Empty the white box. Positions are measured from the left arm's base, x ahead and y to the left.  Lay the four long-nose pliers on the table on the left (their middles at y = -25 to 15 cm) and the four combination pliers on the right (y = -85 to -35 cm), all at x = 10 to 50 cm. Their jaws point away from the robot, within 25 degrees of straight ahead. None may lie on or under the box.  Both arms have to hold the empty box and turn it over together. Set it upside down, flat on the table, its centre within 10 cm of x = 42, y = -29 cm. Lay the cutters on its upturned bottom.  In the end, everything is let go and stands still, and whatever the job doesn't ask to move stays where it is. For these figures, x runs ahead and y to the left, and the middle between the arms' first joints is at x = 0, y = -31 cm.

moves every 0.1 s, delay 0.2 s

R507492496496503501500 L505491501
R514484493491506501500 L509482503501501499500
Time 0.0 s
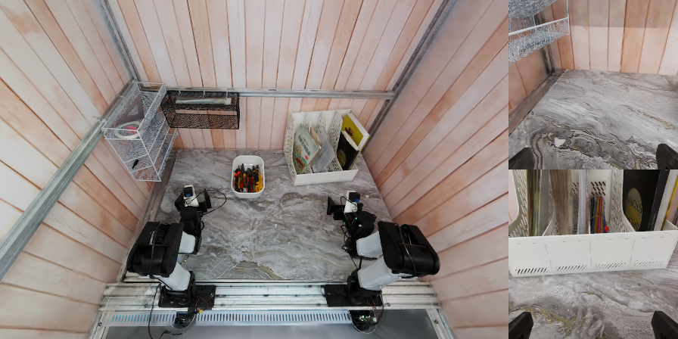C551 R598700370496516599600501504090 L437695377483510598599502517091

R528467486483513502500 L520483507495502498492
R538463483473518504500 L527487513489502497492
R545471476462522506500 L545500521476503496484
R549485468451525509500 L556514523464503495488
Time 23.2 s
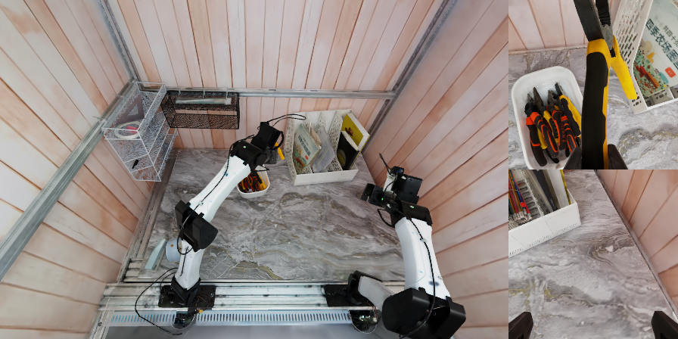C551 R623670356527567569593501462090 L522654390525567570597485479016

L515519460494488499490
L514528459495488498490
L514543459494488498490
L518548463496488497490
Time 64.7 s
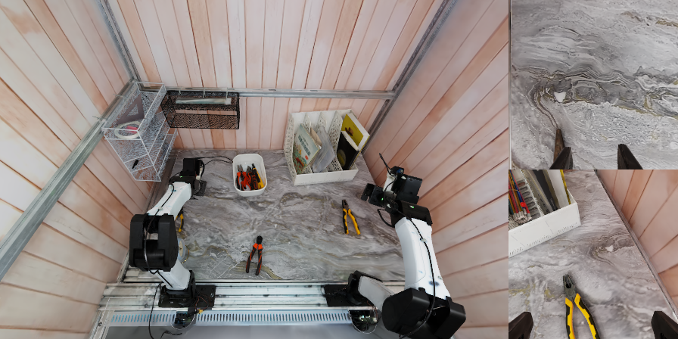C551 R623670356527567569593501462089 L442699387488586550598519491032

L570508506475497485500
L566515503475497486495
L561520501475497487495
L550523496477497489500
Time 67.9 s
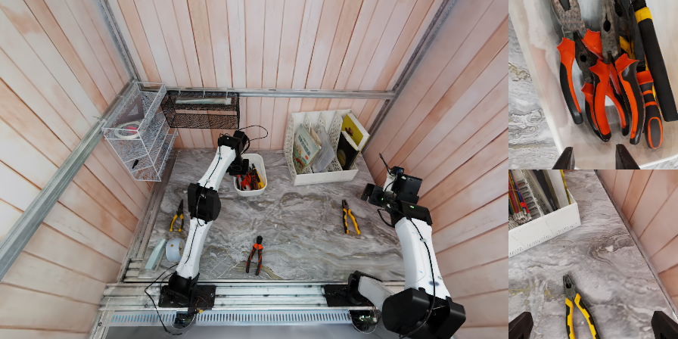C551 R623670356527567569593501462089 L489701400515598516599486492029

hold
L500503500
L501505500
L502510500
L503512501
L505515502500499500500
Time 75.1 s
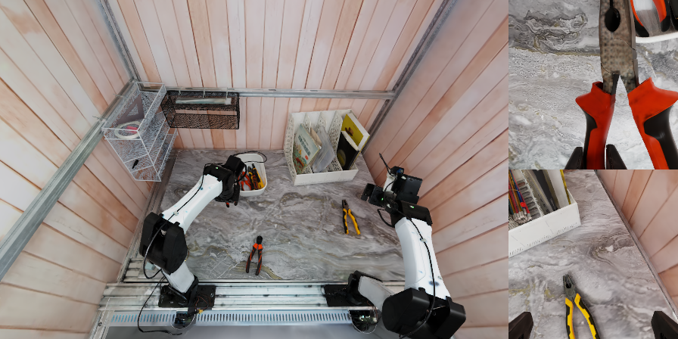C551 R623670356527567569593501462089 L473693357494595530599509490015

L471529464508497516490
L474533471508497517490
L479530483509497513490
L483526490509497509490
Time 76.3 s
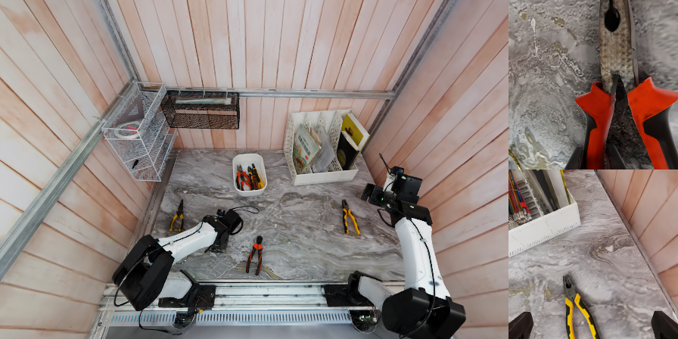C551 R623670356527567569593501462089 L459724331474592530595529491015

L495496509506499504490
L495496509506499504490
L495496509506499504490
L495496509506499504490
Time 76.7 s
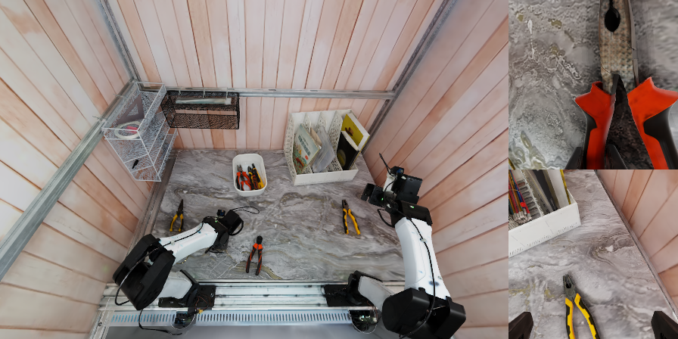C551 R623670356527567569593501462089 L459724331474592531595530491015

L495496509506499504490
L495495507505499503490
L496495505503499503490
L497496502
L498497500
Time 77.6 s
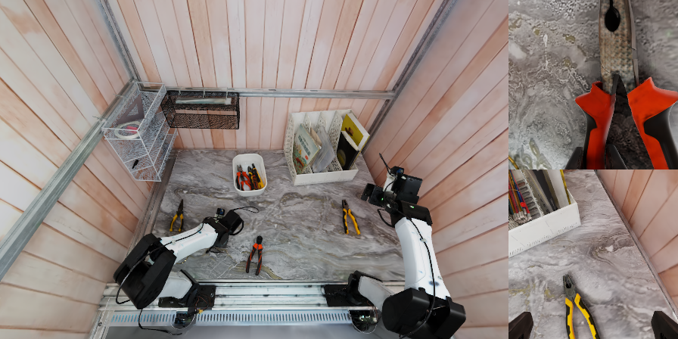C551 R623670356527567569593501462089 L458723334471589536594533494015

L501498500
L502498501
L502498502
L503498502
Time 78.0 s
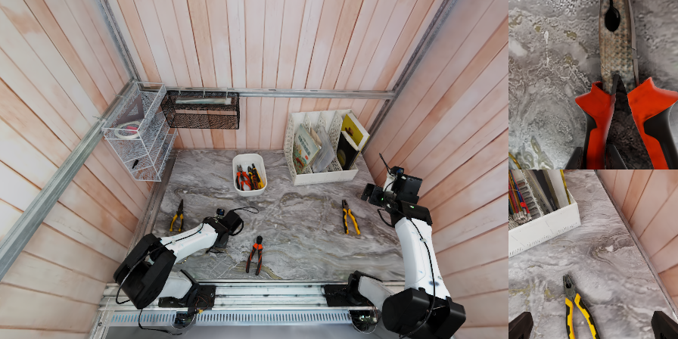C551 R623670356527567569593501462089 L457724333470589535594534493015

L502499502
L502499501
hold
hold
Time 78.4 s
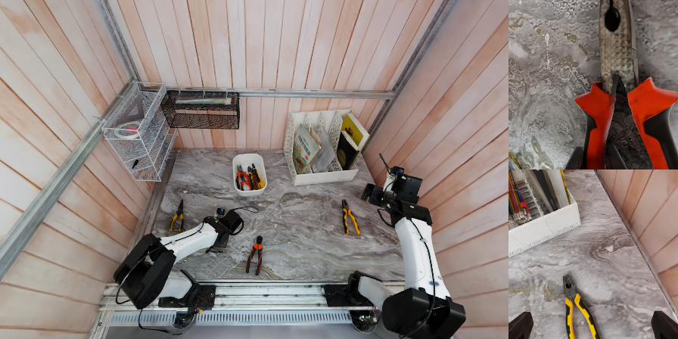C551 R623670356527567569593501462089 L458723334471589535594534493015

L501500500500500499514
L501501500500500499513
L501500499500500499512
L500501498
L502491494
L506480490
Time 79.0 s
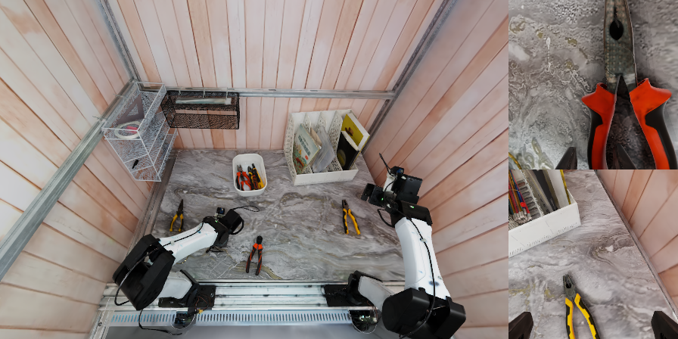C551 R623670356527567569593501462089 L458722334471589536594533494026

L516468500498500499500
L522463510497498498500
L529467529494496496500
L535475541492495495500
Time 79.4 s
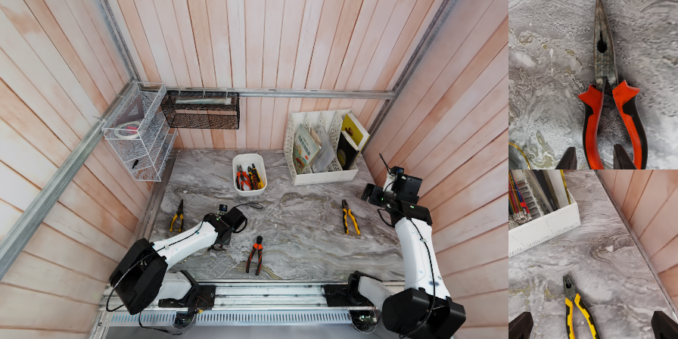C551 R623670356527567569593501462089 L464712337475588540596529495026

L539483549490495493500
L540486552489495492500
L541491553489495491506
L542496553489495490506
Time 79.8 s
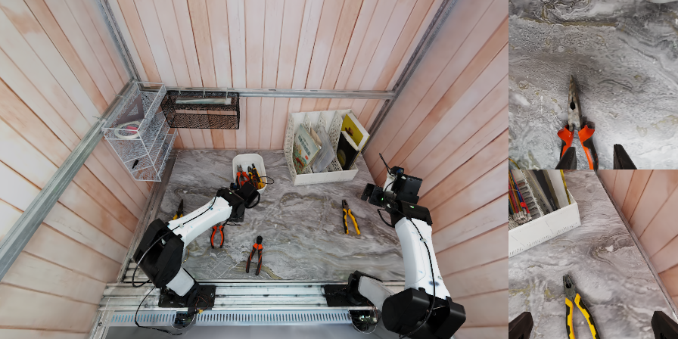C551 R623670356527567569593501462089 L480700356481590538598521499026

L539507548489496491500
L536514543489496491500
L529518533489496493500
L524519527489497494500
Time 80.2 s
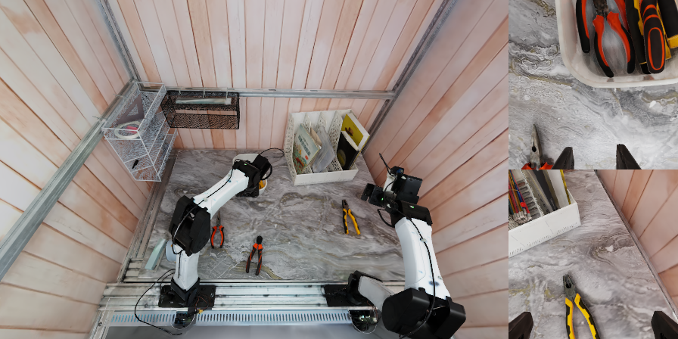C551 R623670356527567569593501462089 L496696378489593536599510504030

L518518519490497496500
L514518516490498497500
L509519509490499498500
L505521504490499499500
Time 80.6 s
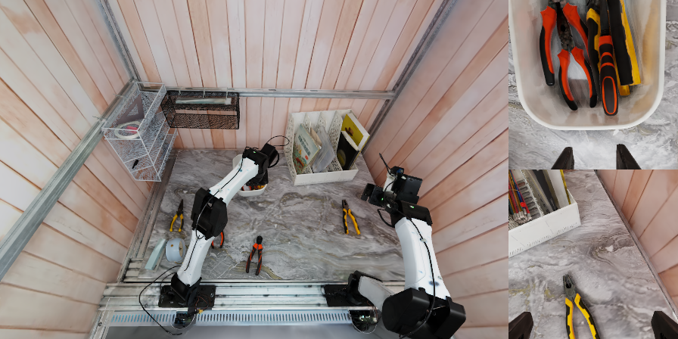C551 R623670356527567569593501462089 L505696389494594533600504506030

L500521498490499501500
L498520496491499501500
L497519495492500501500
L496519495492500501500
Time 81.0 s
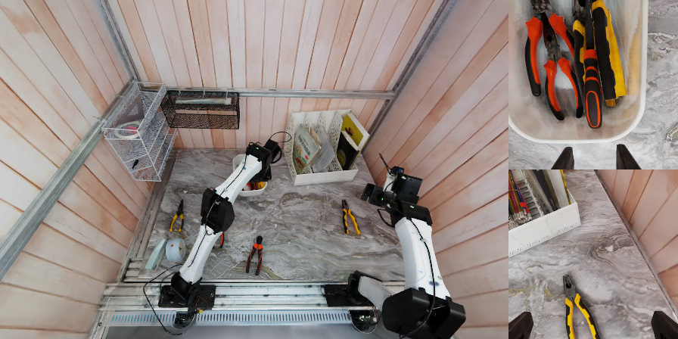C551 R623670356527567569593501462089 L508697391495595532600502507030

L497518496493500500500
L498518497494500500500
L498518497494500500500
L498518498494500501500
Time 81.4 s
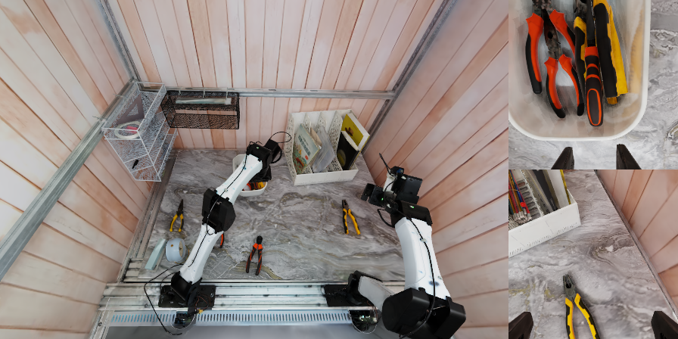C551 R623670356527567569593501462089 L507697391495595530600503507030

L498515498495500501500
L499509498
L500498499
L501494500
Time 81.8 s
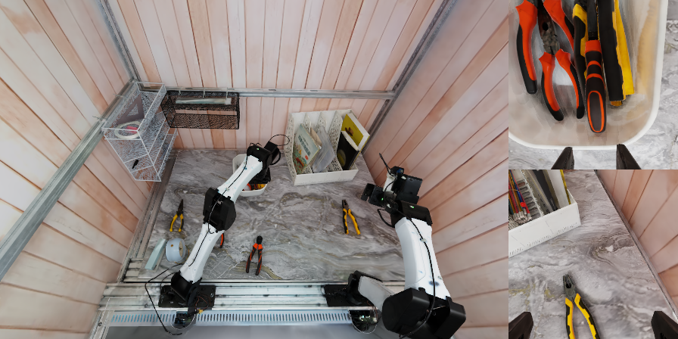C551 R623670356527567569593501462089 L507703390494597524600504508030

L500494500
L500494500
L501494501
L501494501
L500494501
L501495501
L500496500
L500496500
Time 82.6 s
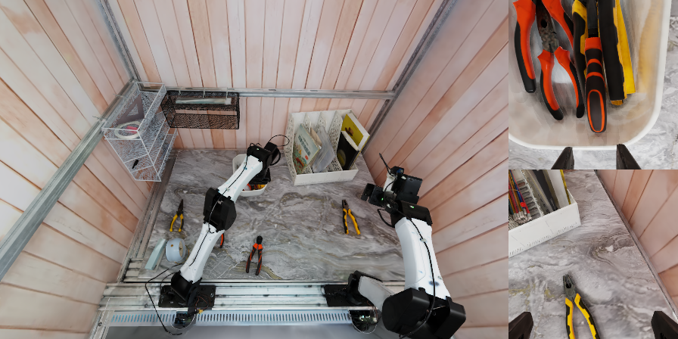C551 R623670356527567569593501462089 L507702390494597524600504508030

L500496500
L500496500
L500496500
L500496500
L500496500
L500497500
L500498500
hold
L500504499
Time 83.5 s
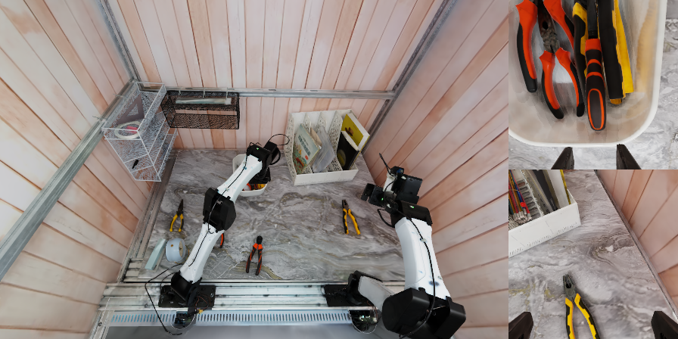C551 R623670356527567569593501462089 L507700390495597526600503508030

L500505499
L499505500
L499507501
L500509501499499499500
L500514501498498498500
L500515503498497497500
L502514506499496494505
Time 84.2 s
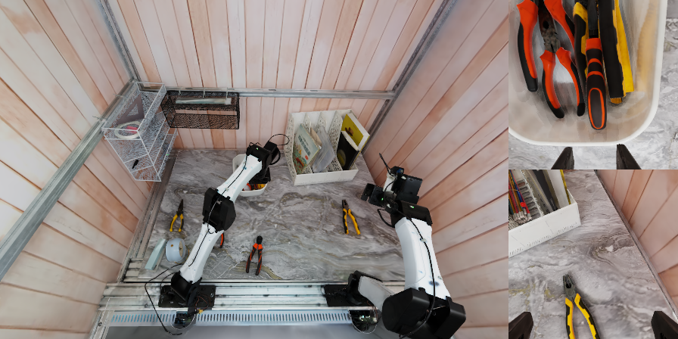C551 R623670356527567569593501462089 L506703389494597523600505508030

L503515509500495493505
L502519509500495494500
L503518510501496494500
L504516509502497495500
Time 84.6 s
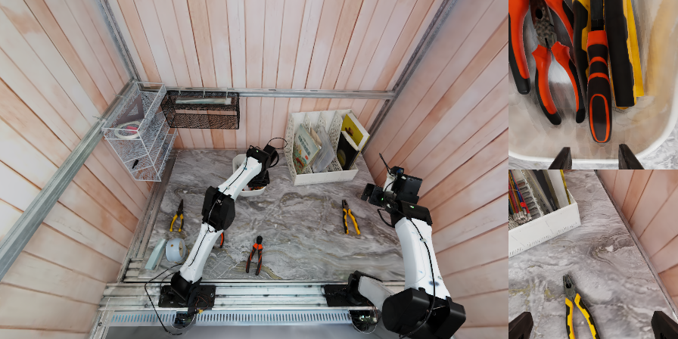C551 R623670356527567569593501462089 L506709390495598521599503510034

L504514509502498495500
L503508509502498496500
L503506506501499496500
L503504504501499497500
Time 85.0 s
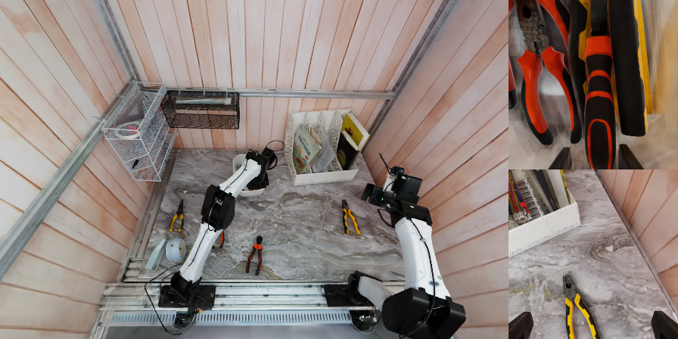C551 R623670356527567569593501462089 L506714392496598522599502512034

L503504503500499497500
L502502502
L502502501
L502502502
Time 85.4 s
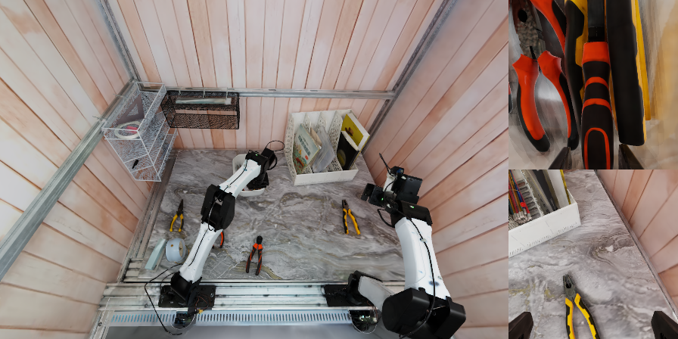C551 R623670356527567569593501462089 L506714392497597522599501512034

L502502502
L501502501
L501502501
hold
hold
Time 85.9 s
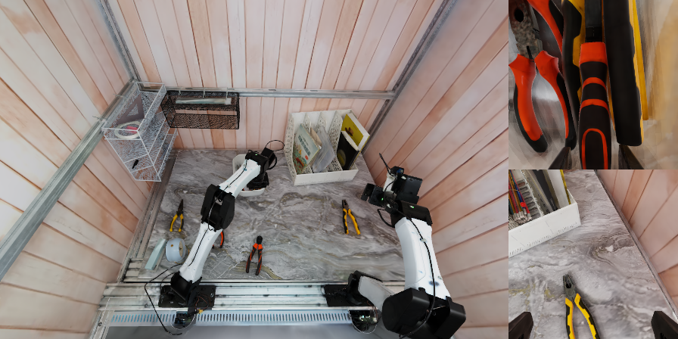C551 R623670356527567569593501462089 L507714393499598522599499512034

hold
L499502500
L499502500
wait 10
L499501500500500500466
L499501500500500500466
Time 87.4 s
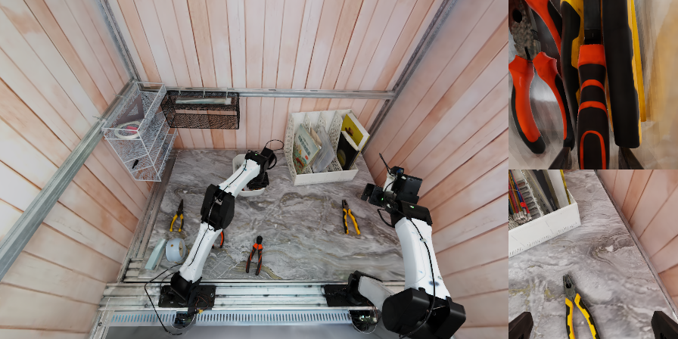C551 R623670356527567569593501462089 L507714393499598522599498513034

L499501500500500500482
L499501500500500500482
L499501500500500500482
hold
hold
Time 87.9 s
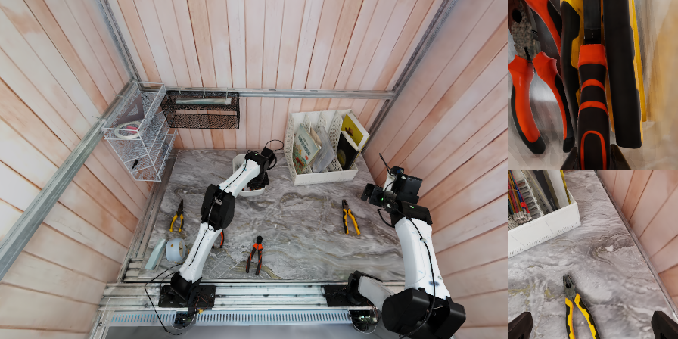C551 R623670356527567569593501462089 L507715393499597522599498512019

hold
hold
L499487500503500501490
L499473500506500502490
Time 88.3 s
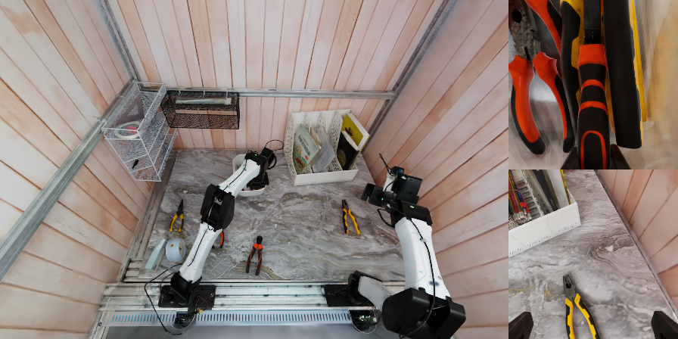C551 R623670356527567569593501462089 L507715393499597522599498512019

L499462500508500503490
L499451501510500505490
L498438502513500506490
L497429504516499506490
L497421503517499503490
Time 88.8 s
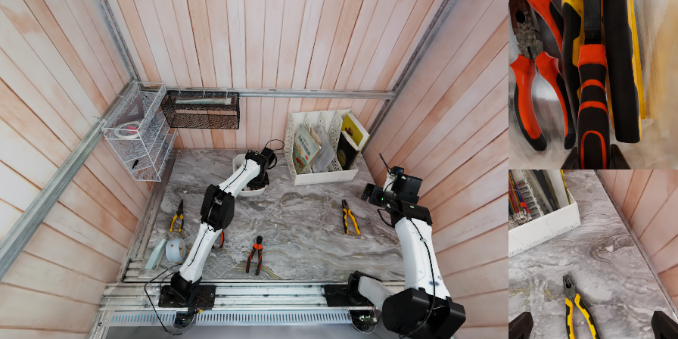C551 R623670356527567569593501462089 L507710393497597524599500512019

L497412502519499499490
L496392499520499485490
L495377494519499472490
L489385487517501466490
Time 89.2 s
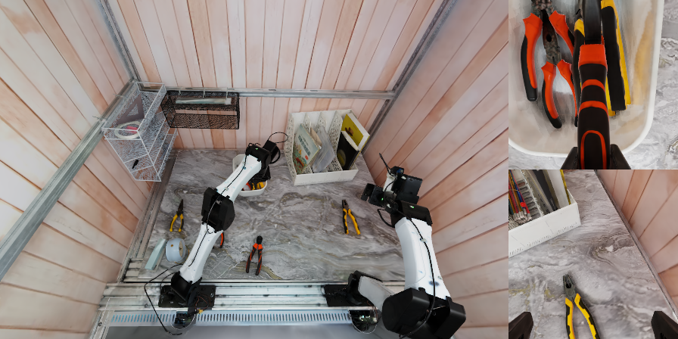C551 R623670356527567569593501462089 L506695393497594534599499512019

L481404484513502466490
L476438480508505471490
L479459483507508474490
L475479482506511478490
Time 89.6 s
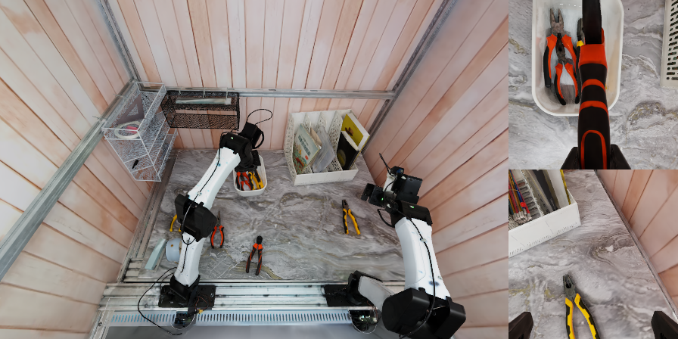C551 R623670356527567569593501462089 L496668387522589541594470515019

L469484481508513480490
L464490480509514480490
L463493480510515480490
L463505479510516480490
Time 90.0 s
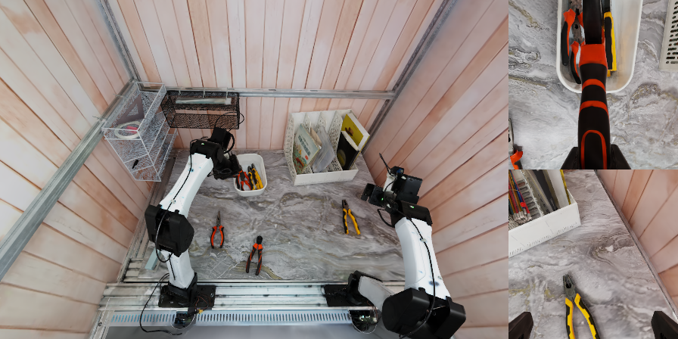C551 R623670356527567569593501462089 L479673378536587533588457518019

L464517478508517479490
L465527475507517478490
L465531475507517477490
L466530473509517476490
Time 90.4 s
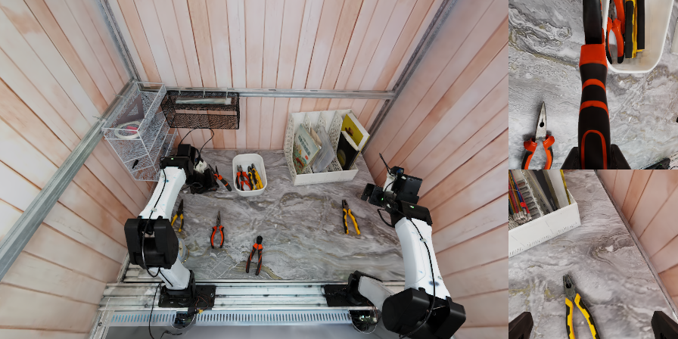C551 R623670356527567569593501462089 L460686368552582525580444519019

L465531472509517475490
L468530470509516474490
L470526468509515475490
L481516478511514478490
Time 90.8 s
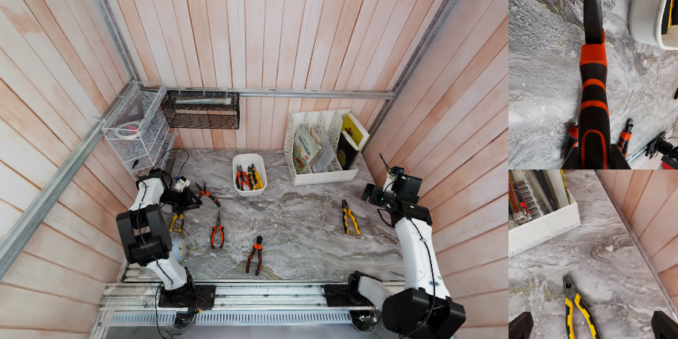C551 R623670356527567569593501462089 L442703357568571518569429517019

L486514485511513484490
L499511502510511493490
L509509514508509499490
L517510522505507503490
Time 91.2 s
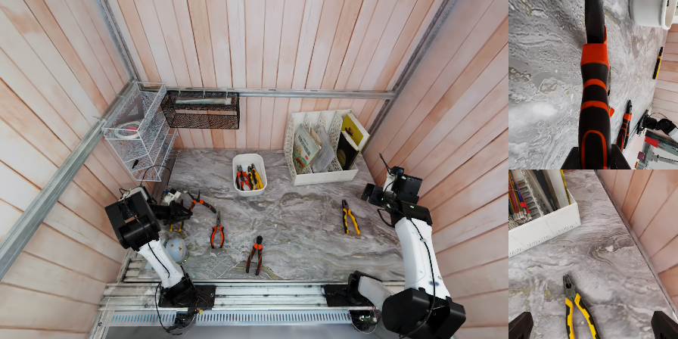C551 R623670356527567569593501462089 L436709353584551519551414506019

L523513526503506503490
L525516522500504502490
L524517518498503501490
L520515513497501500490
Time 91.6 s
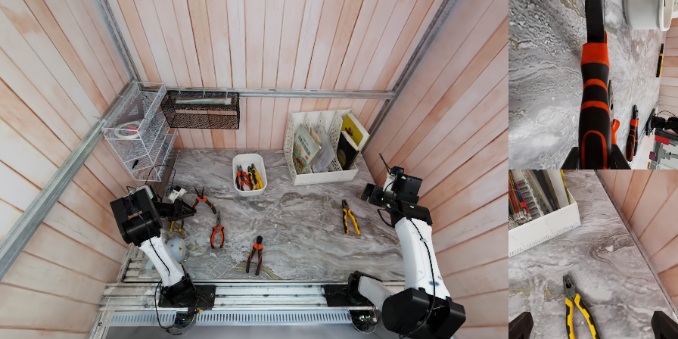C551 R623670356527567569593501462089 L441712360583553519554416497019

L518515510496501500490
L515513506496501500490
L513512505496501500490
L509509502496502501490
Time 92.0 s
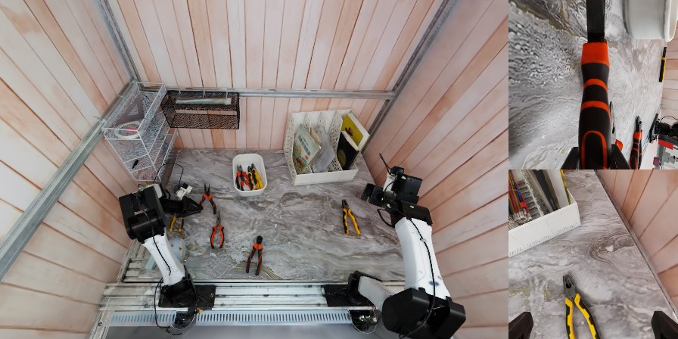C551 R623670356527567569593501462089 L446715364583552519554416496019

L506508500496502501490
L504506498497502501490
L503506498497502501490
L503506498497502501490
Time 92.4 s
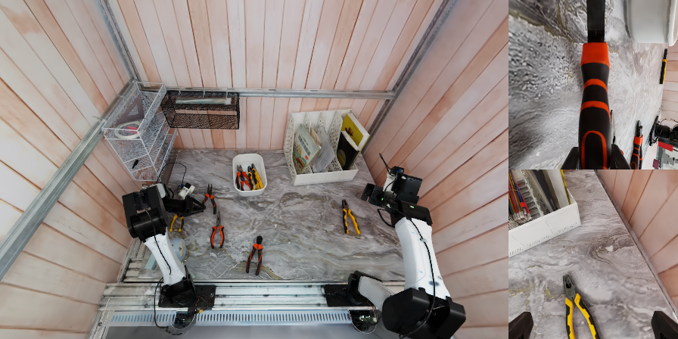C551 R623670356527567569593501462089 L448716365583553519554416497019

L503506498497502501490
L502505498497502501490
L502504497497502501490
L500503497497501501490
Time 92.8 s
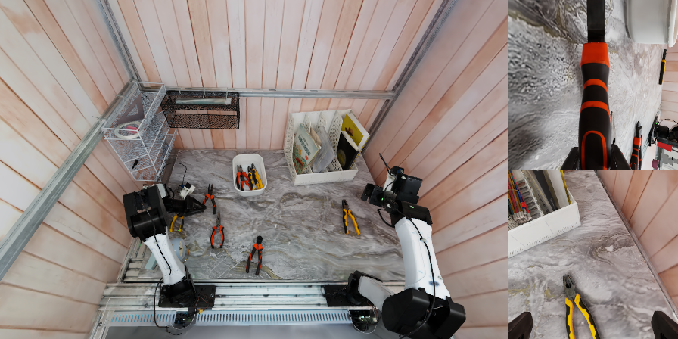C551 R623670356527567569593501462089 L448717365583552519553415497019

L500502496
L499502496
L499502496
L499502496
L499502496
